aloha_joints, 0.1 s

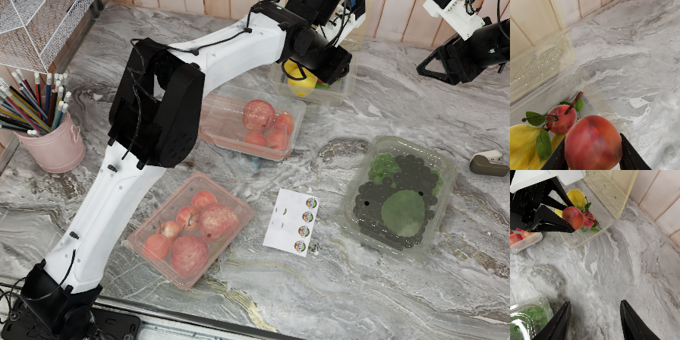R joints 4 122 112 -52 -31 -43, 508 -187 179, 37 54 -76, 81 -58 -2, 50. L joints -29 144 128 -32 8 6, 554 -28 97, 52 -44 -74, -62 -78 2, 43. Camera -111 6 720, 53 10 -84, 19 -98 1
[-0.502, 2.510, 2.236, -0.564, 0.139, 0.099, 0.47, 0.069, 2.123, 1.959, -0.904, -0.542, -0.745, 0.53]

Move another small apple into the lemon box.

[-0.494, 2.597, 2.252, -0.507, 0.144, 0.110, 0.43, 0.069, 2.123, 1.959, -0.904, -0.542, -0.745, 0.53]
